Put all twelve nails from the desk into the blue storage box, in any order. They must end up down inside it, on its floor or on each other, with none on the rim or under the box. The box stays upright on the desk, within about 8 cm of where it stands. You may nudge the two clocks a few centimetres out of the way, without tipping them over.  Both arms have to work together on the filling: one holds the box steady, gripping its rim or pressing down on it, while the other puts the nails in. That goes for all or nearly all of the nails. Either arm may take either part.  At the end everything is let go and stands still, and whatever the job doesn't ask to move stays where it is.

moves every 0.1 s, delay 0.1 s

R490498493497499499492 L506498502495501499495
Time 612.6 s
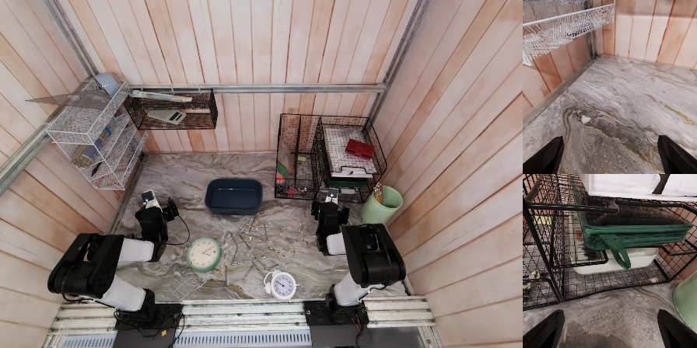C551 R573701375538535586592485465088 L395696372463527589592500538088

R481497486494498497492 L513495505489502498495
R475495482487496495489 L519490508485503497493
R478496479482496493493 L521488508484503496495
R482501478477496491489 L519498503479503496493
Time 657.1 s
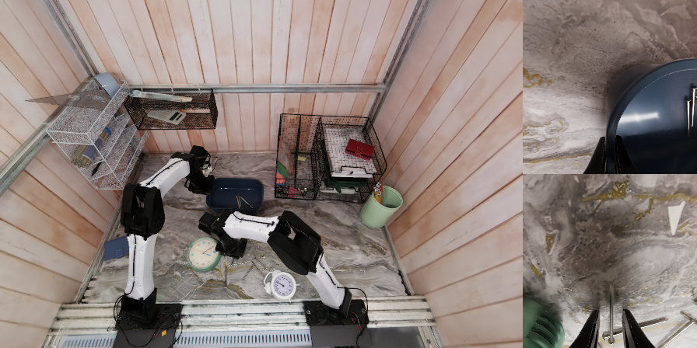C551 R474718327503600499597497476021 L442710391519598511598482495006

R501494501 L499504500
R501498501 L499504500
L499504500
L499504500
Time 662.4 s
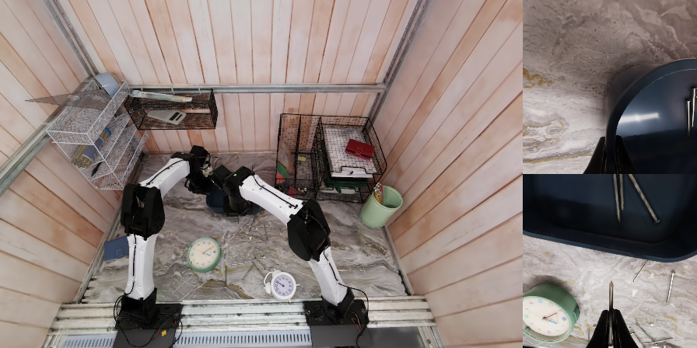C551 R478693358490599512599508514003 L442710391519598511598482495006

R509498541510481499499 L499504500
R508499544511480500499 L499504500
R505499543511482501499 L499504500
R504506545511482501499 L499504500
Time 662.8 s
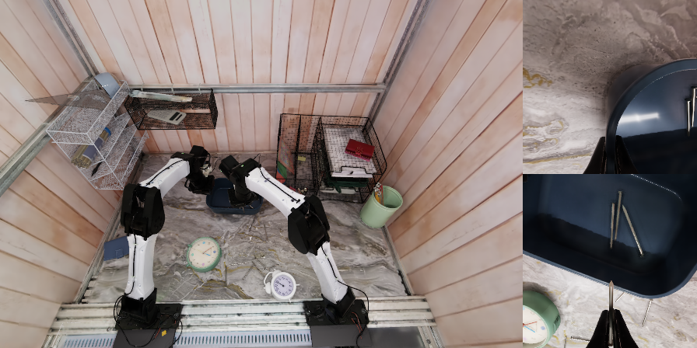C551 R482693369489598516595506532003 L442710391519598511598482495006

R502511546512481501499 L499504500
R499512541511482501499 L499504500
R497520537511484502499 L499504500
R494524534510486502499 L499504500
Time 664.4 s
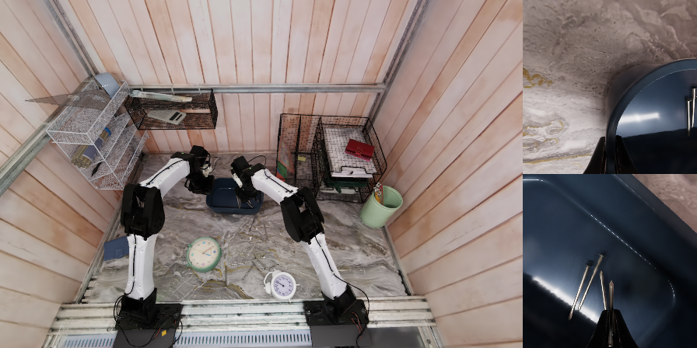C551 R483712390483595527581498558003 L442710391519598511598482495006

R498512505 L499504500
R499509504 L499504500
R499506504 L499504500
R499506503 L499504500
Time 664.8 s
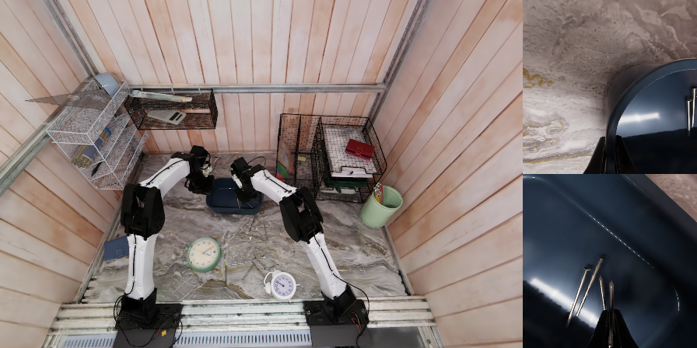C551 R483714390483595527581498558003 L442710391519598511598482495006

R499506503 L499504500
R500504503 L499504500
R499502503 L499504500
R499501502 L499504500
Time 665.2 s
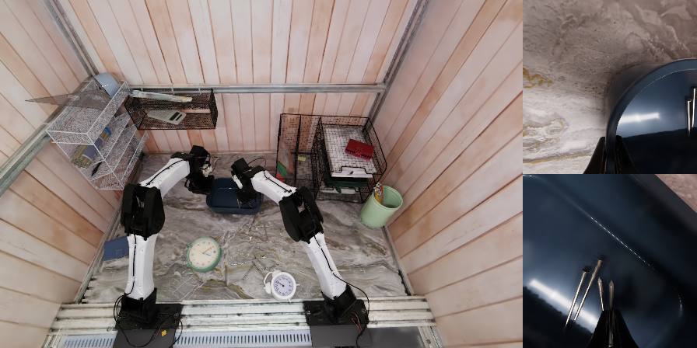C551 R483715391483595528582498558003 L442710391519598511598482495006

L499504500
L499504500
L499504500
L499504500
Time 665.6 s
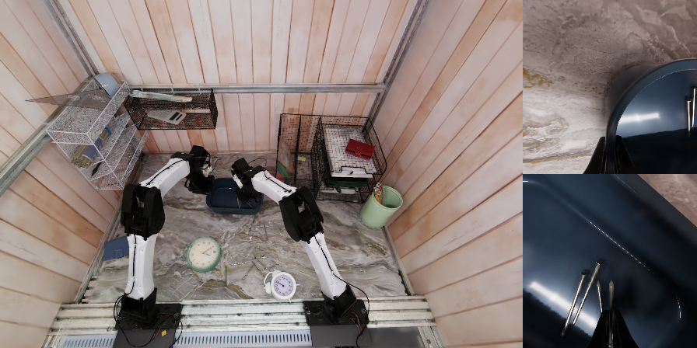C551 R483715391482594528582499558003 L442710391519598511598482495006

L499504500
R500499499499500500519 L499504500
R500497499499500500519 L499504500
R502478496499500500515 L499504500
R504458494 L499504500
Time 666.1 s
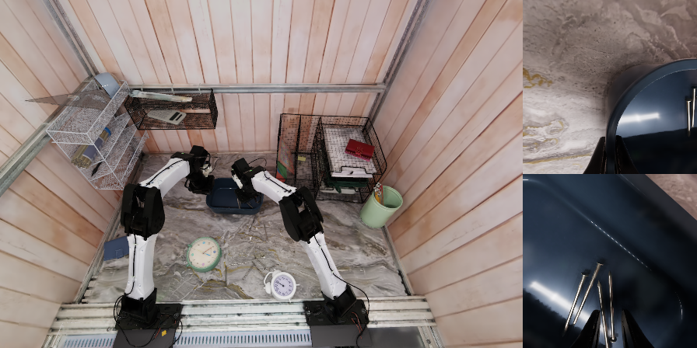C551 R483716391482594527582499558020 L442710391519598511598482495006

R505439488500497499500 L499504500
R505425483501493498500 L499504500
R505427468501486495500 L499504500
R504431457501480493500 L499504500
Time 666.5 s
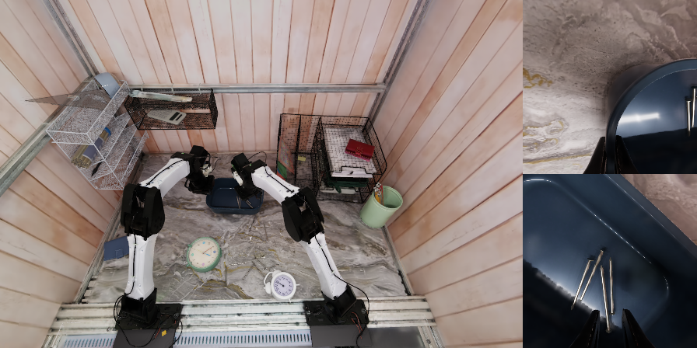C551 R484706389484596524580498560021 L442710391519598511598482495006

R501449447500477491500 L499504500
R499466445500476491500 L499504500
R502480454499481492500 L499504500
R504487457499482492500 L499504500
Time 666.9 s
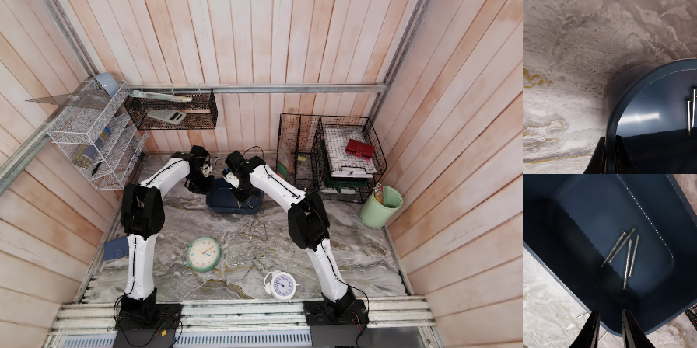C551 R482695375485597519565495576021 L442710391519598511598482495006

R502487459500482492500 L499504500
R501485463502483494500 L499504500
R499482461502482495500 L499504500
R500482459502481495500 L499504500
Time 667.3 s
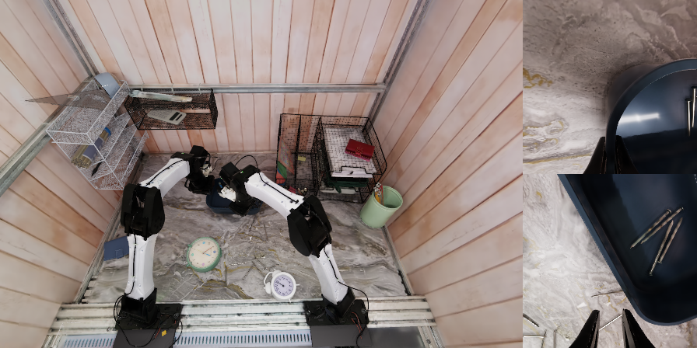C551 R482698362490599512550494586021 L442710391519598511598482495006

R501483466502484496500 L499504500
R501485462501482496500 L499504500
R501486460500481496500 L499504500
R502486464500483496500 L499504500
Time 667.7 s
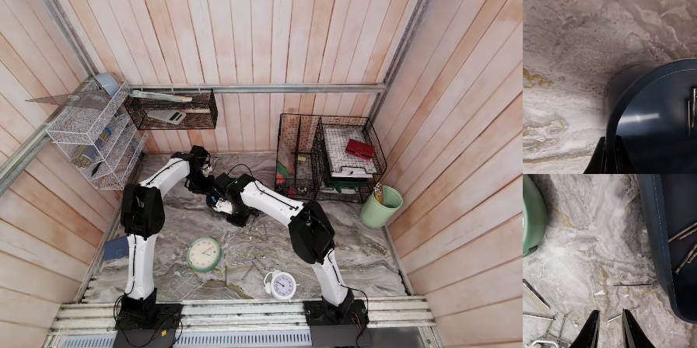C551 R480698351493599509534494594021 L442710391519598511598482495006

R500486462500482496500 L499504500
R501487459499481496500 L499504500
R503487463499484496500 L499504500
R503491461499482497500 L499504500
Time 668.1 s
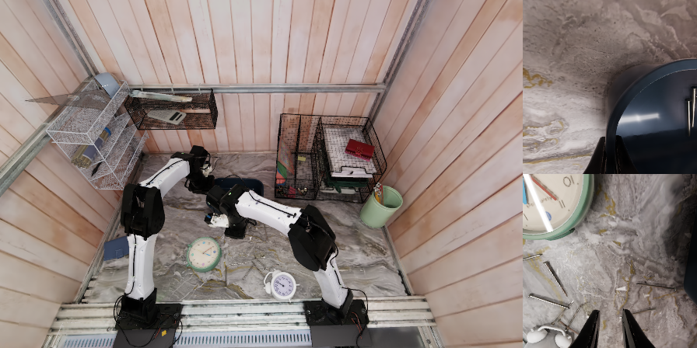C551 R479700339497600505516496599021 L442710391519598511598482495006

R503495460498481497500 L499504500
R503496465498483498500 L499504500
R500504470499487500500 L499504500
R499509476499490501500 L499504500
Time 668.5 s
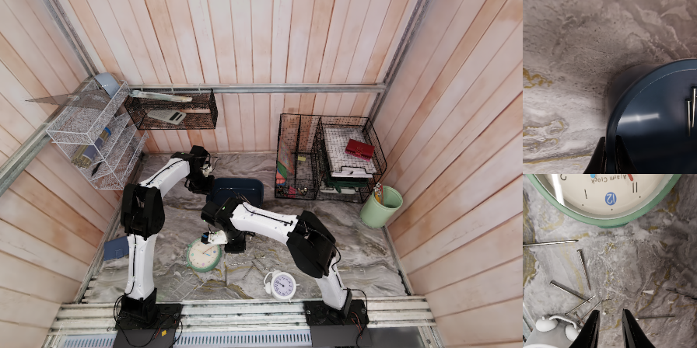C551 R479703328502600501498499600021 L442710391519598511598482495006

R499512479500492502500 L499504500
R495506484500494503500 L499504500
R494504490501496504500 L499504500
R494503494501498504500 L499504500
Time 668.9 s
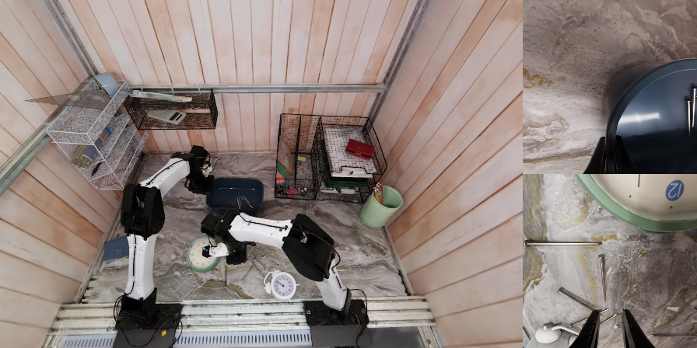C551 R480710322504600499491501600021 L442710391519598511598482495006

R497504495501498503500 L499504500
R498504495 L499504500
R497503496 L499504500
R498502496 L499504500
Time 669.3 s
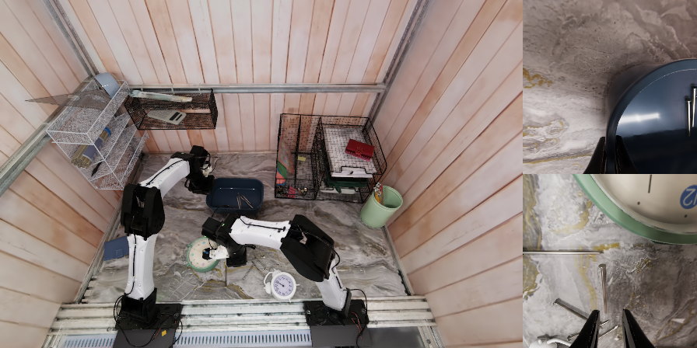C551 R479714322502600500491500600021 L442710391519598511598482495006

R498503495 L499504500
R500505495 L499504500
R500504494 L499504500
R500502494 L499504500
